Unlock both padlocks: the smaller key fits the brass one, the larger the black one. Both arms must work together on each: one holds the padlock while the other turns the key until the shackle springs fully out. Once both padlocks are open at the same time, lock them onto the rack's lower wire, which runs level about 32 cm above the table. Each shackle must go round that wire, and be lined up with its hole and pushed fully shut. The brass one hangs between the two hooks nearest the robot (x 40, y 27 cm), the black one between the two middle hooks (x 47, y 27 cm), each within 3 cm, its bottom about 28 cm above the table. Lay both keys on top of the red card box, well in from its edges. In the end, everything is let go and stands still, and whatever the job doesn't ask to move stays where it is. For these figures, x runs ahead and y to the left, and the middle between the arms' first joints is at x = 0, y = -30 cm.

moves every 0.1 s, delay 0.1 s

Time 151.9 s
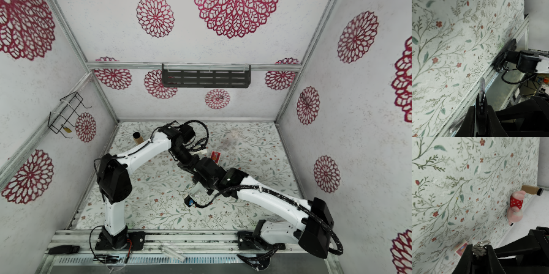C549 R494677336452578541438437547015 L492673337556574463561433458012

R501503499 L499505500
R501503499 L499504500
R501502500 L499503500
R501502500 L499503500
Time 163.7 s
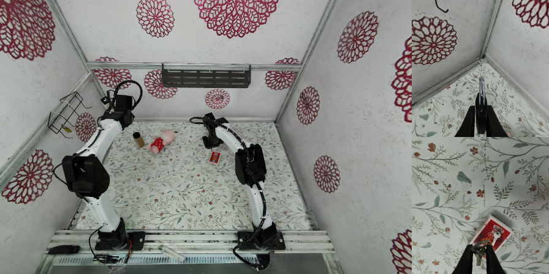C549 R505699396491597524597502526015 L391657414440552560563484576012

R515531507483527500490 L450464487525472509490
R512528497485519499490 L452464484526472509490
R509524487486511498490 L454465482526473509490
R505520480487505498490 L467468485521479507490
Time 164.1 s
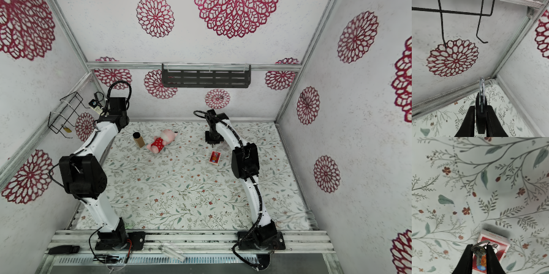C549 R507702405494598520600506502015 L377655413424540552545475586012

R502517482490502498490 L470469485521480507490
R501518485491500498490 L473470484520481507490
R501519485491500498490 L474473482519481507490
R501518486492499498490 L479475485516485506490
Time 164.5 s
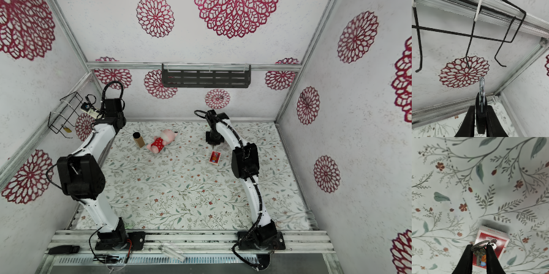C549 R508703403494598517600506498015 L368652410416531544533466588012

R500515490494499498490 L482476486515486506490
R500509493496499499490 L484476486514487505490
R500504496 L485477486513487505490
R501502498 L485479486512488505490
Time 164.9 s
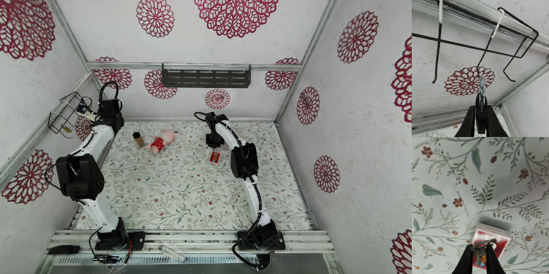C549 R508706401496599511600505498015 L363650408411526538526461588012

L486480486512489505490
L487482486511489505490
L488481487511489505490
L489481488511490505490
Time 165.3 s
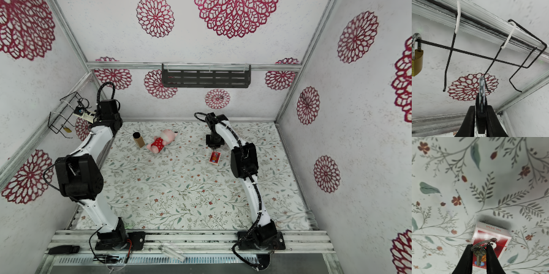C549 R508707400496599510600504498015 L360650407409523534521458588012

L492482490510492504490
L494483491508493504490
L495483493508494503490
L495483493507494503490
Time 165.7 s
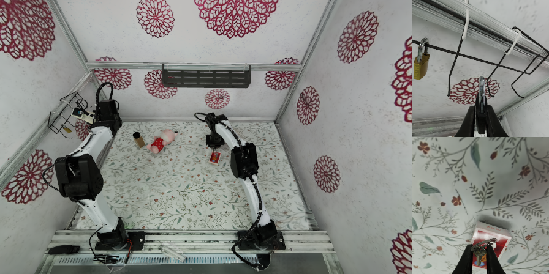C549 R508707400496599510600504498015 L359649406408522531519455587012

L496483493507494503490
L496483493507494503490
L496484494506495503490
L497487496505497502490
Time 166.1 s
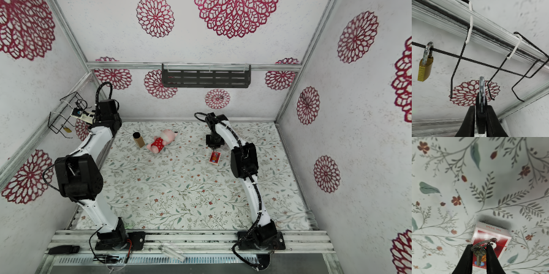C549 R508707400496599510600504498015 L358648405406520529517453587012

L498491498504498501490
L499495500
L500499501
L500499502
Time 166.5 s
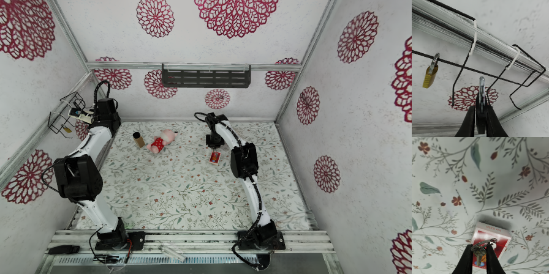C549 R508707400496599510600505498015 L357645404405517527516450585012

L501500502
L501500502
L501501502
L500502502
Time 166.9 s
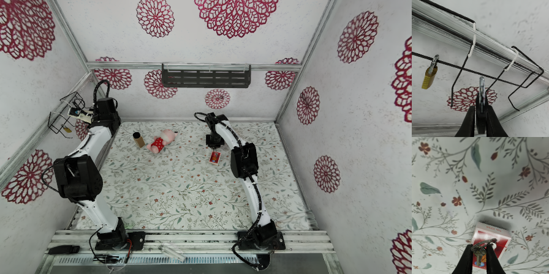C549 R508707400496599510600505498015 L357644404405517527515449585012

L500503502
L501504501
L501504501
L501504501
L500504501
L500504501
L501504501
L500504501
L500504501
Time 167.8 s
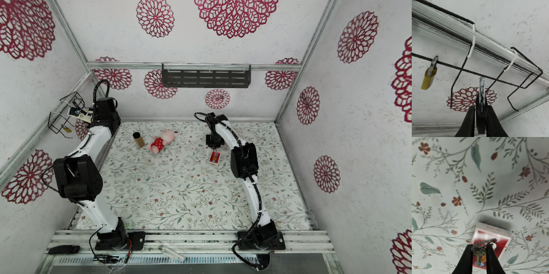C549 R508707400496599510600505498015 L357644404405517527515449585012

L500503501
L500503501
L500503501
R500502496498500499490 L497503502
R500506492496500498490 L494503502
R501508489495500498490 L492504503
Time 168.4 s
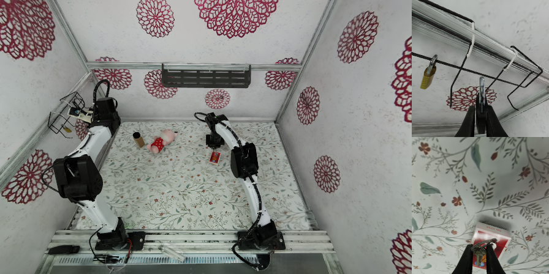C549 R508707400496599510600504498015 L357644404406517528516449585012

R502511486494501497490 L490504504
R501513484493501497490 L490504506
R500511484494501497490 L490504508
R499509486495501498490 L491503509
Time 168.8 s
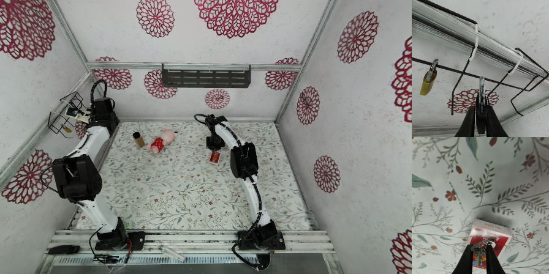C549 R509710397497600505600503498015 L354645404405518527515450585012

R500508487495501498490 L491501509
R500503491497501499490 L493498508
R499501493498501499490 L492497508
R499502492497502499490 L492498508
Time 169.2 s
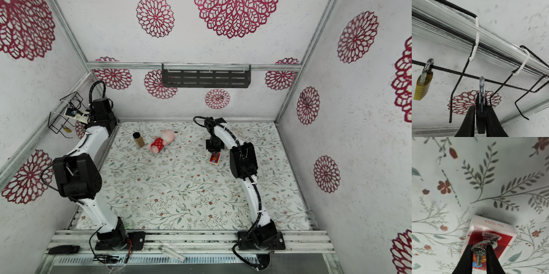C549 R509713394499600501600501499015 L352646405406519527515451586012

R498499494 L493498508
R498500493 L495499507
R499501492497501499490 L498498506
R499501493497501499490 L499497506
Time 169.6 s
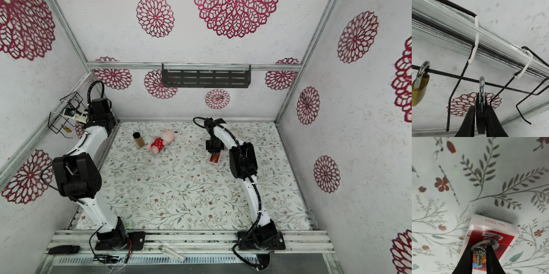C549 R509713393500600500600500499015 L351646405406519527515451586012

R499498494 L499497506
R499498494 L499497506
R499498495 L499497505
R499498495 L499498503
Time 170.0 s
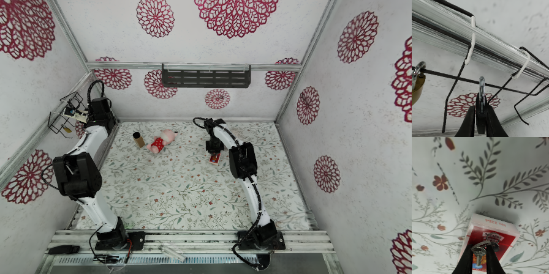C549 R509714393500600500600500499015 L350646406406518528515450585012

R499498495
R499498497
hold
hold
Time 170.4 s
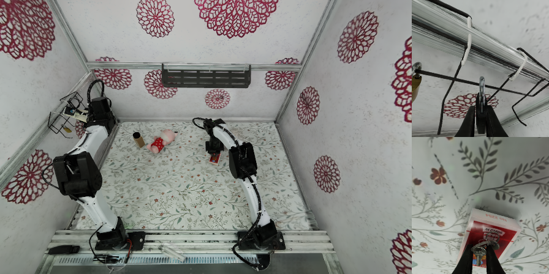C549 R509713391501600497600499498015 L350645407406517528516450585012

R499499502
R499500503
R500501502
hold
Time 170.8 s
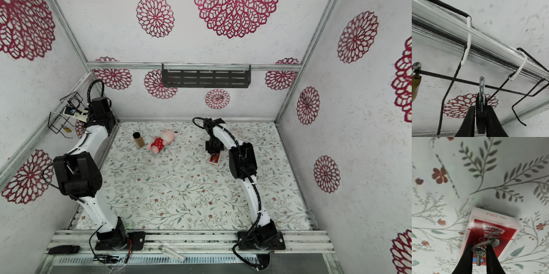C549 R509713392500600498600500498015 L350646407406517528516450585012

R500502501
R500502501
R500502501
R500502501
R500502501
R500502501
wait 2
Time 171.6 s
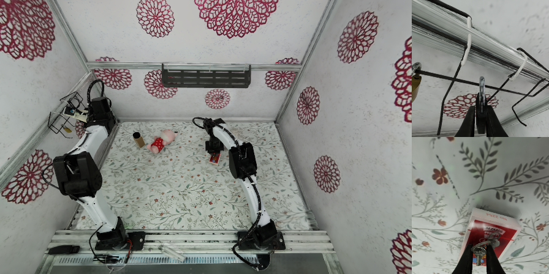C549 R509713392500600497600499498015 L350646407405517528516450585012

hold
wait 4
R500500500500500500514 L497501498
R500500500500500500508 L494501496500499500490
R500500500500500500506 L492501495500498500490
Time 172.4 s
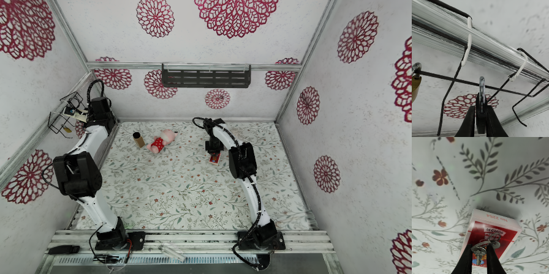C549 R508713392500600498600500498020 L350646407405517528516450585012

L492501495
R500492500502500500500 L492501495500498500490
R500485500504500501500 L491501494
R500478500505500502500 L492500494
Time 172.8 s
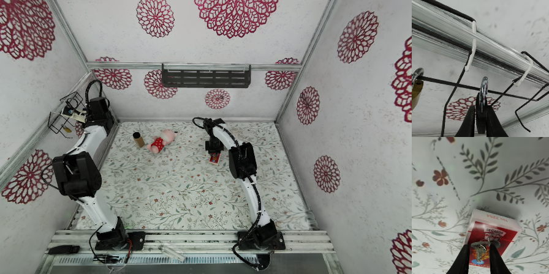C549 R508713392500600498600500498023 L348646406405517526514450585012

R501471499507500503500 L495500496
R506461488506500502500 L500499499
R510454478506500502500 L502498501
R514452471505500502500 L503497501
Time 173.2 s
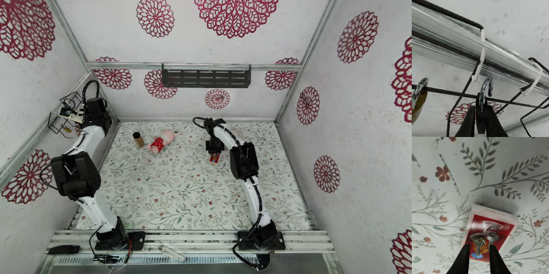C549 R509710390500600500600500498023 L346646405405517524513450585012

R515454468505500502500 L504496502
R515458468504500501500 L504496502
R516462467503500501500 L504496502
R515465468 L504496502
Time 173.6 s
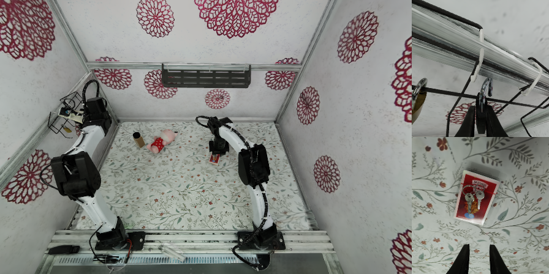C549 R513698380499600502600502498023 L346646405405518524513450586012

R515469470 L504496501
R513473473 L504496501
R510482479 L503496501
R509485480 L502496500
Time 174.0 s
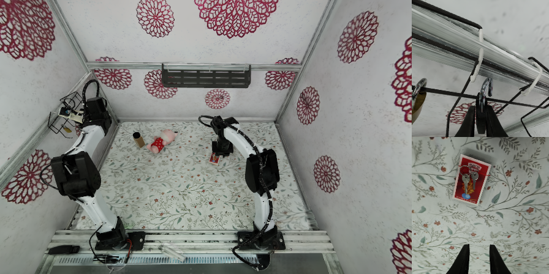C549 R516690373498600505600503498023 L346646405405518524513451586012

R509487481 L501496500
R510486481 L501497500
R509485482 L501497500
R508485484 L501497500
